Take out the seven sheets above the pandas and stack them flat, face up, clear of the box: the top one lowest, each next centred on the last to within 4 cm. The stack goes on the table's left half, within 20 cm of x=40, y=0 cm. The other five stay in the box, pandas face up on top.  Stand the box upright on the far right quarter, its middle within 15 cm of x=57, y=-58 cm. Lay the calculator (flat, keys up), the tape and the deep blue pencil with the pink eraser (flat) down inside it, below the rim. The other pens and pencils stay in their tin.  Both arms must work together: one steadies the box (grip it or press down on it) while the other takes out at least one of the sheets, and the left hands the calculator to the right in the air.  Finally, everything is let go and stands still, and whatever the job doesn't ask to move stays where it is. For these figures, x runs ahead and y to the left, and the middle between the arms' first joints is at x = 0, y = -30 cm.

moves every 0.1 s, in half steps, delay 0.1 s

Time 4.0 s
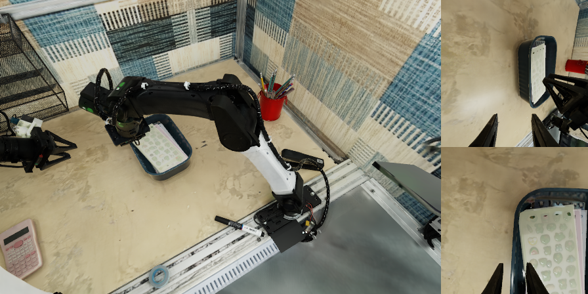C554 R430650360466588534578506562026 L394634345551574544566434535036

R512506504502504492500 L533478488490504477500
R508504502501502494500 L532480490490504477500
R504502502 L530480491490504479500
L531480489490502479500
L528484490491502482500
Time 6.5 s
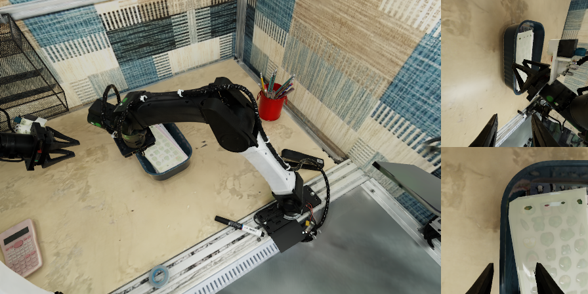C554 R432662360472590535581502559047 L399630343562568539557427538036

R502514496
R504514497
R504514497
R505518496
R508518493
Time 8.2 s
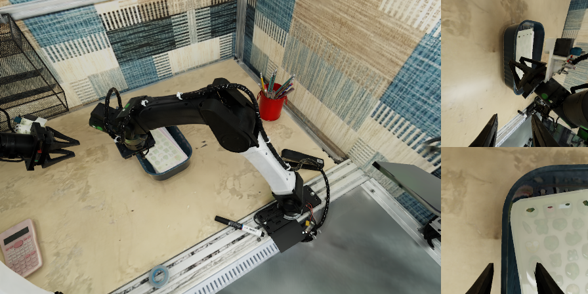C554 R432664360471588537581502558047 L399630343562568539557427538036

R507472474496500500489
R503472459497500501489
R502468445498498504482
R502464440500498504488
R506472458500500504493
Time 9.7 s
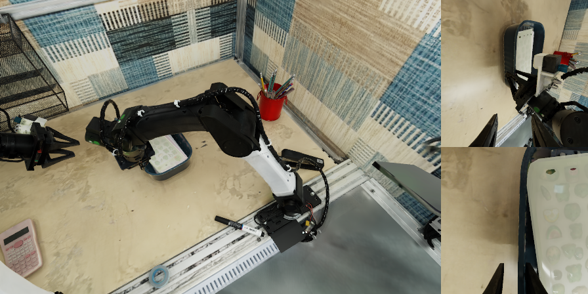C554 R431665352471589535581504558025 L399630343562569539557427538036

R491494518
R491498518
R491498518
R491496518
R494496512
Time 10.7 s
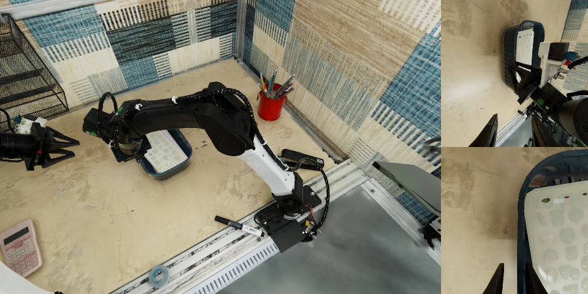C554 R429664356471589536582504558025 L399630343562569539557427538036

hold
hold
R500500500501498498540
R502502501500500500540
R502502501500500500540
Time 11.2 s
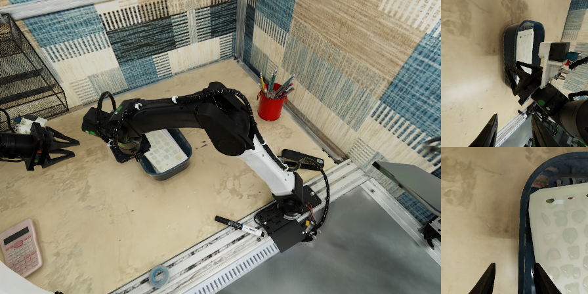C554 R429664356471589535581503559064 L399630343562569539557427538036

R502500501500500500530
R502500501500500500520
R502500501500500500506
hold
hold
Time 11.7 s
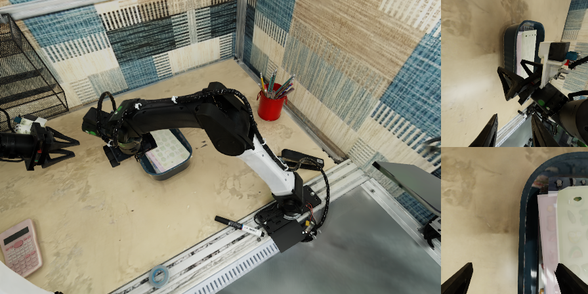C554 R429664356471589535581503559093 L399630343562569539557427538036

hold
R500470500500500500486
R500440500500500500486
R498442499502500501493
R498428499502500501484
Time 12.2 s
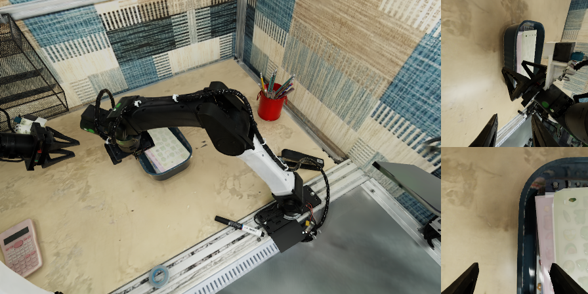C554 R428658357469588536581504559080 L399630343562569539557427538036

R508426497499500497484
R535440516498502499476
R559470529497502501485
R581502535496500498492
R578490541496500507485 L522516514
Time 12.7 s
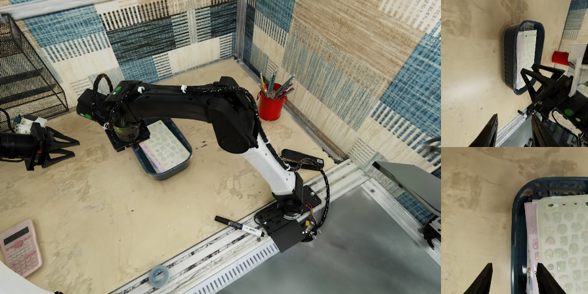C554 R437654360475591534582501558050 L399630343562569539557427538036

R558468539499498520485 L544532528
R550462537499496524492 L565546536500502500500
R524462524500496522500 L551536527
R524470524500494522500 L548520534
R534478526499494520500 L551512540504496502500
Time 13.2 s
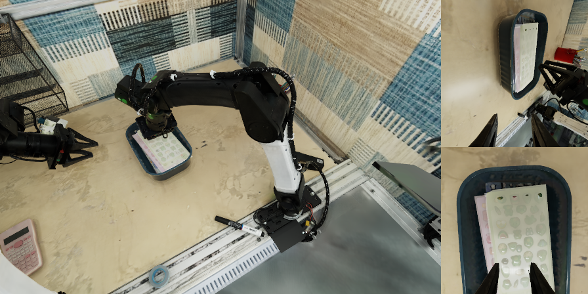C554 R449652368469590532583508556035 L409636348563569536558427537036

R555482529497494519500 L565516545
R536472526500496518500 L555512533
R529480526501496519500 L552516534500496500500
R526494523502494517500 L552522538
R535508520500494513500 L559528542
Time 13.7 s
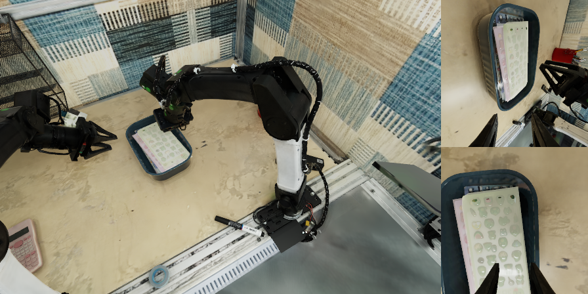C554 R460654373465589529582514556035 L420637355562569538559427535036

R527500518501494512500 L554530535
R506502514504496513500 L542538533495496497500
R491506504506494514500 L528542528494494499500
R484512496505494512500 L526542527496496500500
R486510497503496511500 L530536525
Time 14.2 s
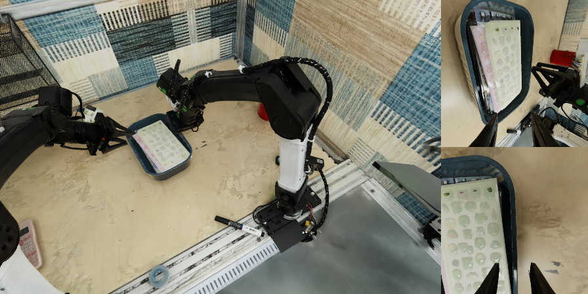C554 R465660376464589528582516555035 L429639360563568537559427535036

R484504501506496510500 L526532520
R487506500504498509500 L520528517
R489508499503498506500 L517528515
R489510499503498506500 L517528515
R489512499502498505500 L518530514
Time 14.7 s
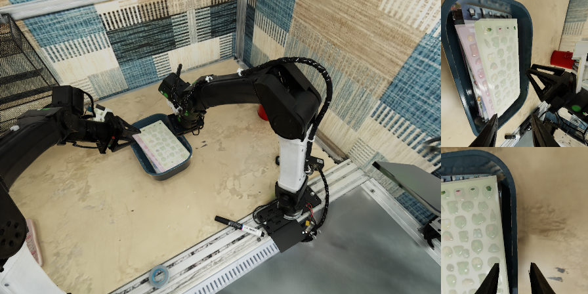C554 R465662376462588529581517556035 L433642363563568538559427535036

R492516498 L518530514
R492512498 L512524511
R493510496 L509522509
R493506496 L506518505
R493506496 L504518505
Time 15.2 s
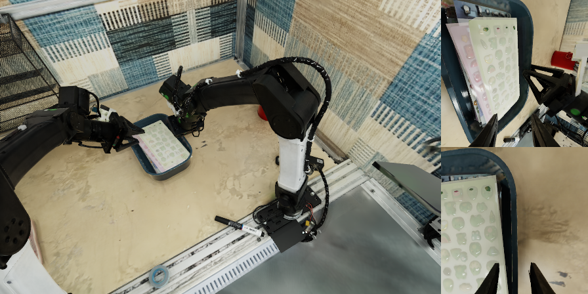C554 R464663377461587529581517556035 L435643364562568538559427535036

R496506495 L504518505
R496506495 L504518505
R496506495 L505518503
R495502497 L504514500
R496500498 L501508498
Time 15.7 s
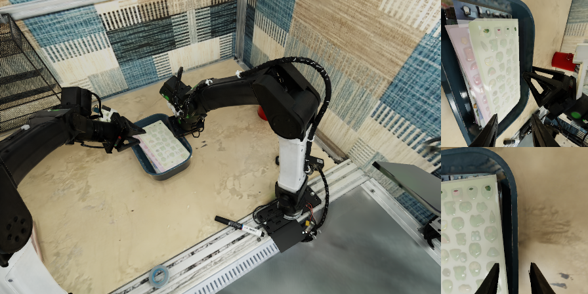C554 R464664377460587529581518556035 L435645365562569538559427536036

R497500496 L499506497
hold
hold
hold
hold
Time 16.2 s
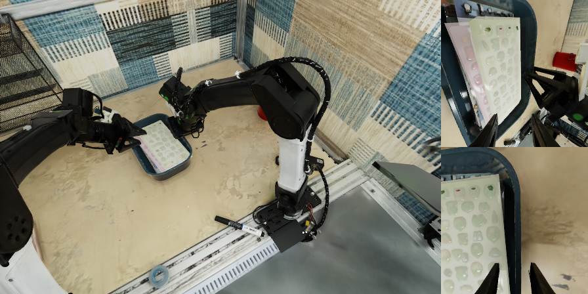C554 R463664376460587529580518557035 L435645365562569537559427536036

hold
L504520505497498501509
L507536508496498503509
L509538509496498503505
R502506501 L511536510498498504509
R502510501 L510526512501498503509
R502512501 L507520513503498504505
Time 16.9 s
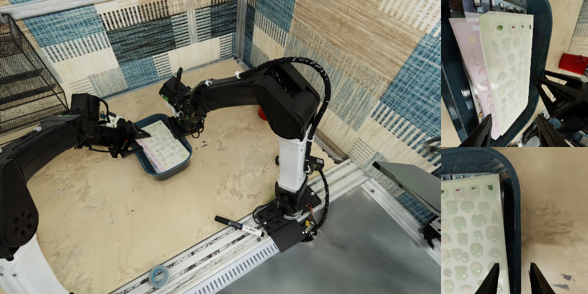C554 R464665376460587529580518557035 L437652366561571536559429539053

R501512503 L507518513
R498510504 L506518510
R500514504502498501500 L505510507
R500516504 L503504504
R501520503 L503500504
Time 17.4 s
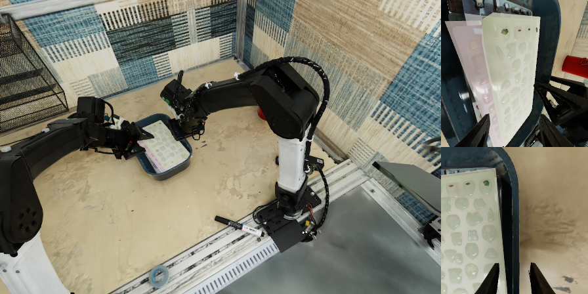C554 R464667376460587529580518558035 L437656367560571537560430539054

R500516504
R503514504
R504512502
R504512502
R505512503
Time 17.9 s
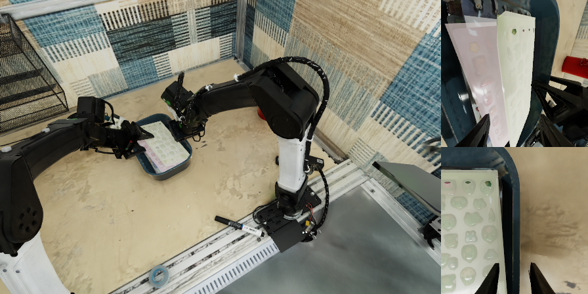C554 R463668376458586529579518558035 L437655367560571537560430539054

R504512502
R506510501
R505510498
R506508497
R505508496
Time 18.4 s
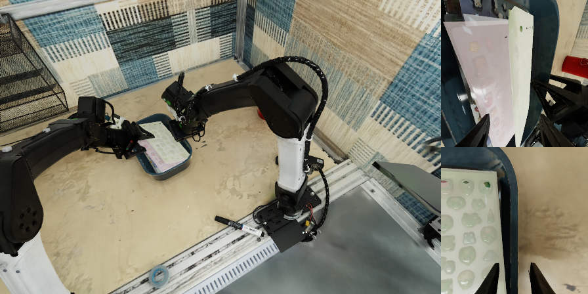C554 R463668377458586530579518558035 L437655367560571537560430538054

R505508496
R505506496
R505506496
R505506496
R505506496
R505506496
R505506496
R505506496
R505506496
R504504497
R504504497
R504504497
R504504497
R504504497
R504504497 L508504506502500496492
R502504496 L517510511505500491492
R502502496 L526514516506500488486
L530516516508500484490
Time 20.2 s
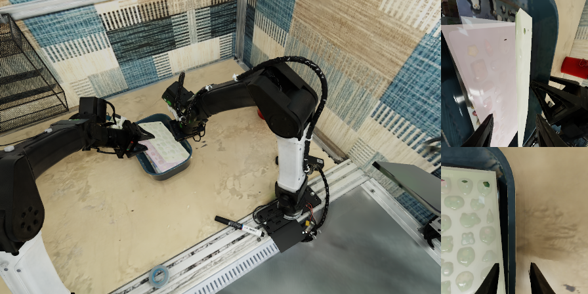C554 R464669377459586530580518558035 L438656368560570538559429538044

R499474497 L522508509506502488495
R499448497 L511496506505502491500
R496422498 L505486503503502495500
R485388508505498507500 L504482500
R473364517511500514500 L506472501503502495486
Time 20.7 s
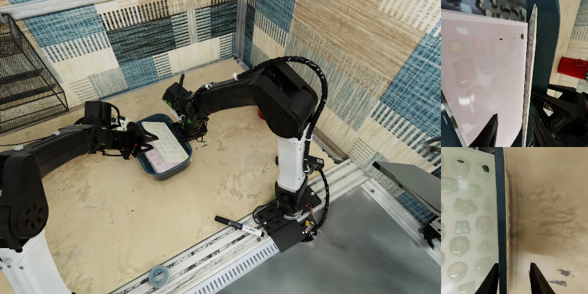C554 R468668374466591523581516557035 L441659370563567540556426536036

R475354518512500515500 L510462503503502495486
R478376516512500515500 L508460502503502495470
R482402513512500515500 L509460505505502496477
R486426511512500515500 L507458504505502496492
R484434514512502515500 L504460500504502497494
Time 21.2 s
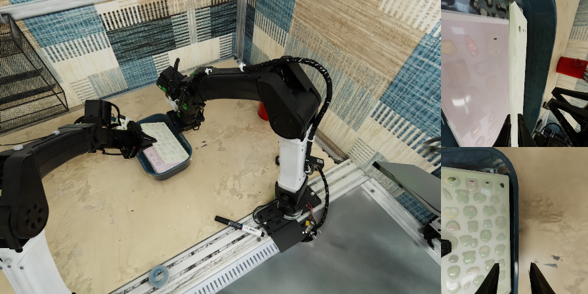C554 R467658374466592522580516557035 L442657370564566540556425536007

R477430518515502519500 L491436491502500496494
R476430519515502519500 L477412484501500498495
R476434519515502519500 L466390474
R481450515512502515500 L473398479505502498495
R488476510507502508500 L462396473508502497496
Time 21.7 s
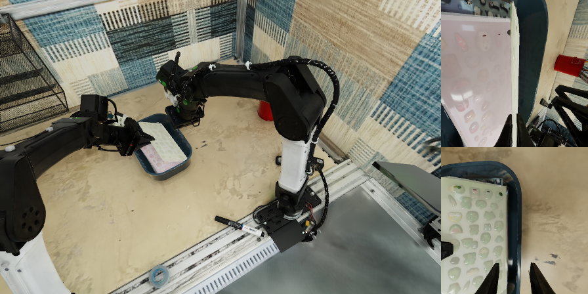C554 R465650376460588527579518558035 L439650368563568538555426539005

R493498505 L456402464508504497496
R495504504 L449400455508504497496
R495506504 L439408448512504495496
R498506504 L437420440515506492496
R499506502 L436436433514508489496
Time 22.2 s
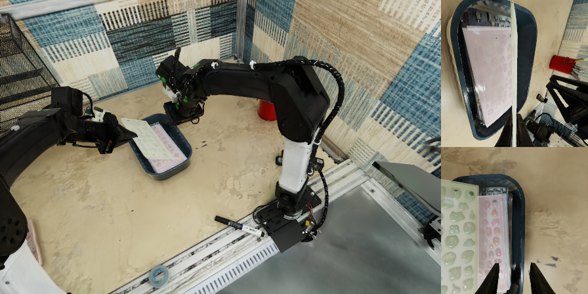C554 R464649376458586528579519559035 L428640362563567540554426539005

R500508500 L460458443509508491496
R500508500 L464468443510510489496
R500508500 L460470439513510489496
R500506500 L452468428516510486496
L461462446517506489496
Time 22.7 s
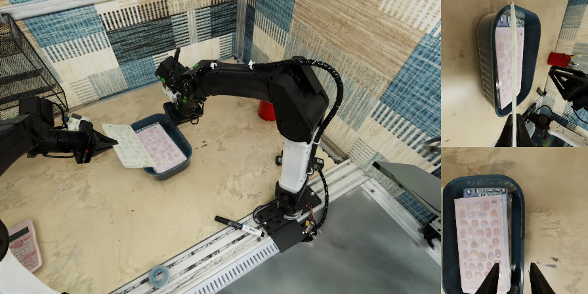C554 R464649376459587528579518558035 L418640354566564540552423538005

R476500485502498496500 L462460447517508489496
R452502471503498495500 L462462442517510489496
R433504456505500491500 L455466431517510484496
R459508465503502490500 L464468443515506488496
R467510469502506488495 L473488448514506487496
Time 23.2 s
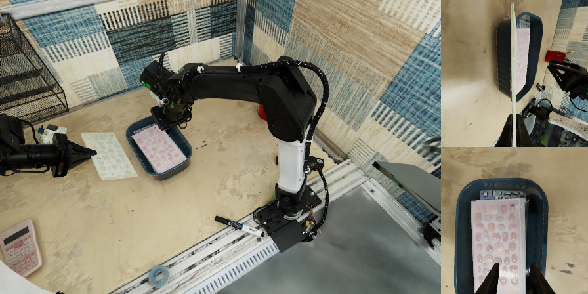C554 R452649370459586529577516562035 L403640344568558544548419534004

R467508472503508486495 L477506450515508485496
R453508469505508487500 L472518445515508483496
R444514455506504485500 L469540455514506482496
R450518454505504482500 L482558466514506482496
R459518463505506482500 L494560477514506482496
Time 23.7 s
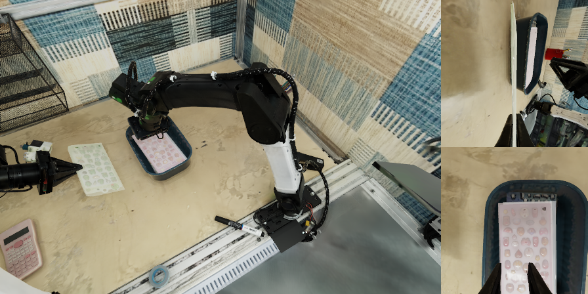C554 R441650364462587532578511562030 L397647337571554545545416530004

R481516476504508484500 L500536487514504487496
R497526485503508486494 L498522495516502490496
R503532490502508488494 L494514499516500495496
R499536493501506489500 L494516499513498493496
R497534492500504491500 L495518497511498492496
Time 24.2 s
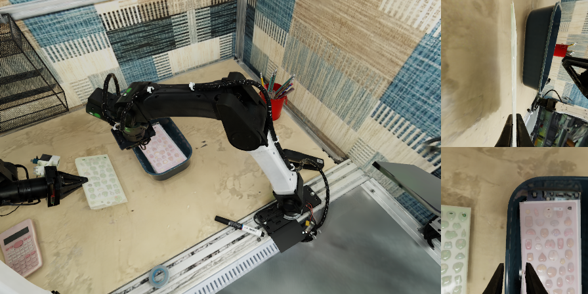C554 R432654358467588535580506560025 L397660334575550544543413526004

R497528492501502494500 L495512497508498493496
R498520495501502494500 L495504497508498493496
R496516495 L496500498508498493496
R496516495 L497500496506498492496
R498520495 L498502495506498492497
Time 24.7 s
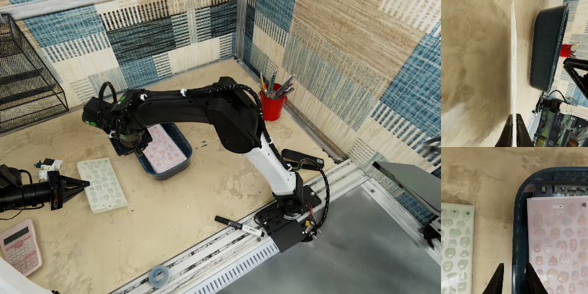C554 R431657356468588535580505560025 L396664334575550544543413525004

R499520497 L498502495505498491497
R500514500 L500496496505496491496
R502510501 L500492496505496491497
R503506504 L500490496505496491497
R504504502 L500490496502498492497
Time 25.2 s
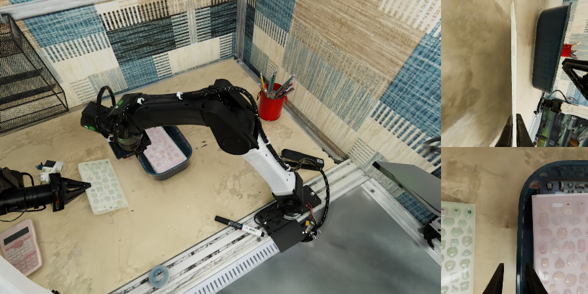C554 R430659355469589535580505560025 L396666334575549545543413523004

R505504503 L500490496502498492496
R505506503 L500490496502498492497
R505506503 L500488496501498494497
R504506500 L502488496501498494497
R504504500 L504490497
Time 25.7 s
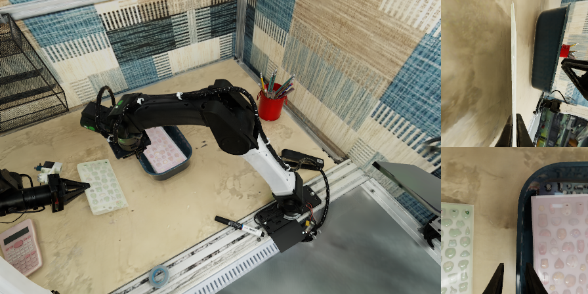C554 R430659356469588535580504559025 L395666334575547546541412523004

R504504500 L504492500
R503502499 L503494499
R503502499 L500496500
R503502499
hold
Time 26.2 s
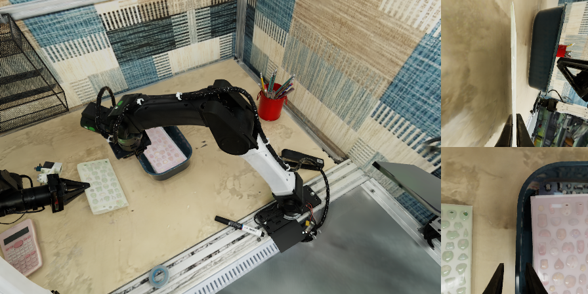C554 R430659356470589535580503559025 L396665333576545546539411523005

hold
R501512503 L500506500
R497522505500502500500 L500512500
R497528505 L502516501497500505514
R497530505 L503520506494500511506
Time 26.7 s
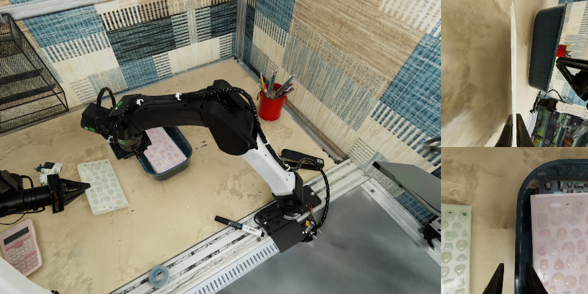C554 R430660356471589535580503559025 L396665333576545546539411524005

R502530505 L504520509493500514512
R502532505 L503522508490500520505
R502526505 L506520510490502524514
R502520505 L505516512489502526510
R502514505 L499508511493500521506
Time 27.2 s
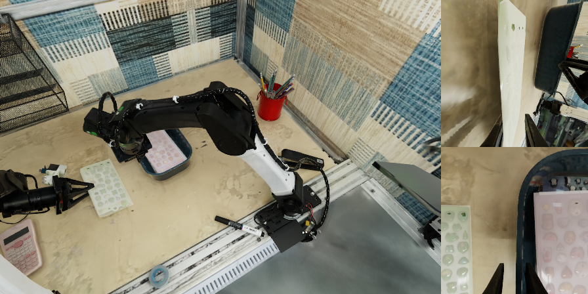C554 R429664356470589535581503559025 L398669333574551543543414529027

R504512505 L494504511497500519500
R504510505 L480504499499498515500
R504510505 L473502491500500513500
R504508505 L468500488501500512500
R503504504 L469500486499502511500
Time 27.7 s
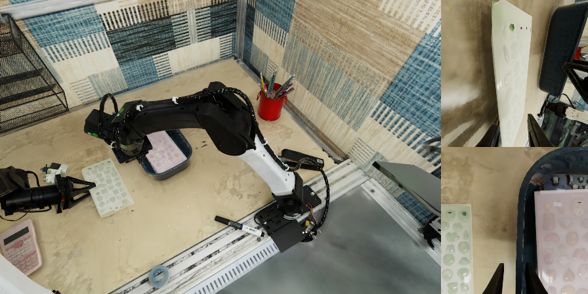C554 R430665356471589535581503559025 L396669333572554543545416530028

R503502504 L472500490499502511500
L475502492499504511500
R499496502 L478506491497504510500
R500496500 L476508490497504510500
L478510491496504507500
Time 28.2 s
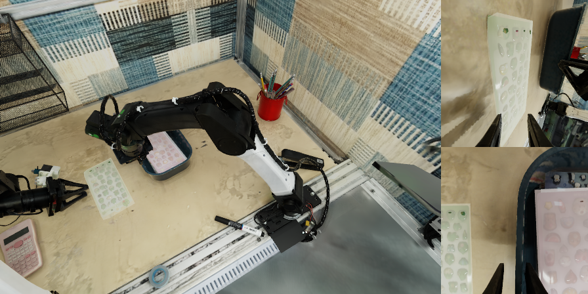C554 R430666356471589535581503559025 L393668331571555544546416529028

L484514492496502507500
L489516494495502506500
L493514496495504506500
L494514495495504506500
L493514496495502506500
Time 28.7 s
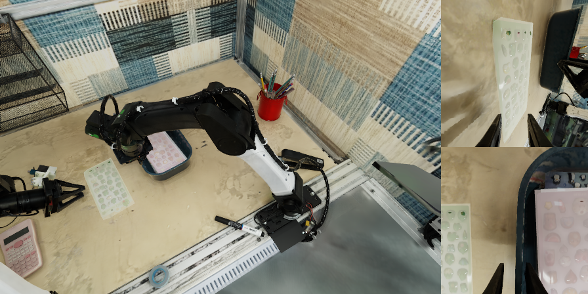C554 R430666356471589535581503559025 L391667330571554544547416528028

L492514498495502506500
L492512498496502507500
L493508501
L497504501
hold
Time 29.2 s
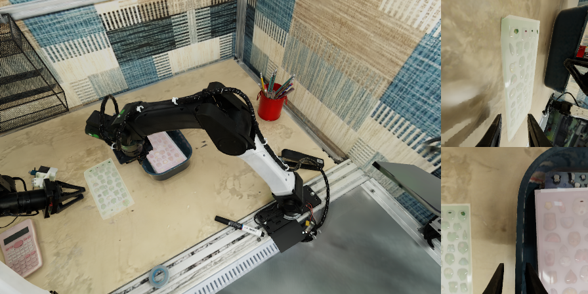C554 R430666356471589535581503559025 L390669330570558542549418530028

hold
hold
hold
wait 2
R500498500500500500540
R500498500500500500540
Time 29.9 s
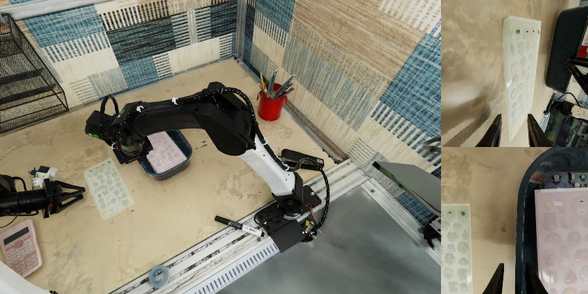C554 R430666356471589535581503559043 L390669330570558542550419530028

R500498500500500500540
R500498500500500500527
R500498500500500500517
hold
hold
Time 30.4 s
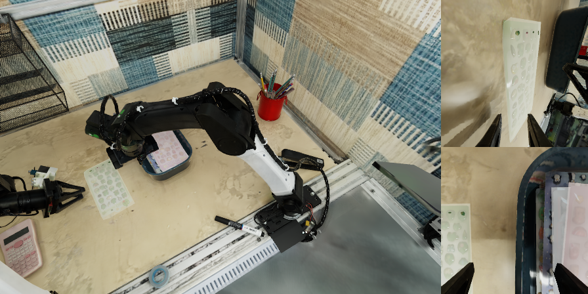C554 R430666356471589535581503559090 L390669330570558542550419529028

hold
hold
R499468502500500500487
R497438501500500500487
R495438502501500503492
R496426500501500503483 L508454506497498501500
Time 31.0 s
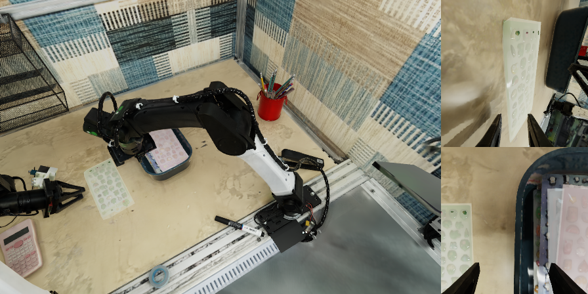C554 R429660356470588536581504559077 L390669330570558542550419530028

R507426499499500497483 L515410515495498504500
R529438513498500499478 L518384518495500509500
R551462529497500501486 L521372520496502512500
R575492537496500500493 L523386512493500510500
R555502529 L520432497487498502500
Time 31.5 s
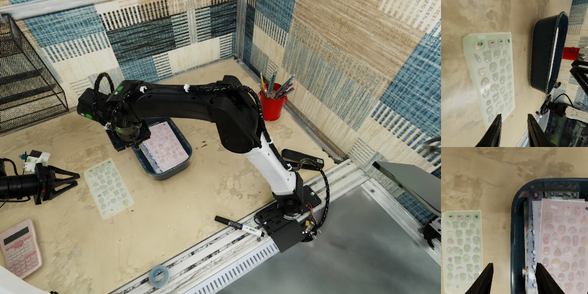C554 R436650360472589536582503557048 L391651335567561543554421528028

R541498526495494509487 L530446502486498502500
R534498525495490513487 L541446512487498504500
R547500527493490514493 L551430527491500509500
R550494535493490517500 L558436539494500511505
R549492541494492520500 L561454547496496512505
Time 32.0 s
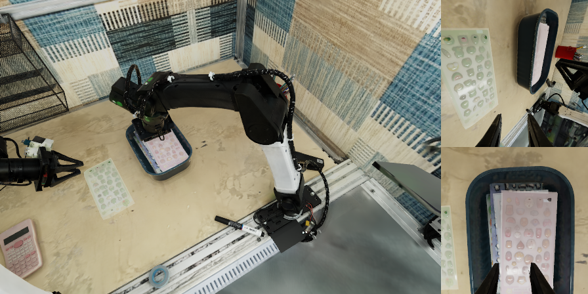C554 R450651367471589534584507555035 L400642339567564539555423533030

R547494536493488519500 L564478551494494512500
R521496520494488515500 L541488539496494512500
R514510516495486513500 L535488545499494511500
R519526516497486514500 L537488555504492509500
R532540517496486512500 L547490565506494510500
